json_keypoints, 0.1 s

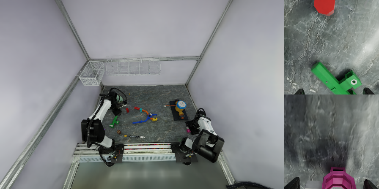R 142 -395 31, 1 -1 -100, -98 -20 0, 70. L 294 272 120, 9 -9 -99, -83 -56 -2, 62. Camera -108 38 889, 62 0 -78, -2 -100 -1
{"right": {"points": [141.5, -394.8, 151.3, 186.5, -386.5, 31.5, 97.9, -404.4, 31.1]}, "left": {"points": [283.3, 283.3, 238.5, 260.1, 249.2, 118.7, 327.8, 295.0, 120.4]}}

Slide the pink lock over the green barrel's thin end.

{"right": {"points": [141.6, -394.8, 151.4, 186.9, -386.5, 31.6, 97.6, -404.6, 31.2]}, "left": {"points": [267.5, 303.3, 229.7, 252.6, 264.2, 109.9, 313.9, 319.2, 112.7]}}
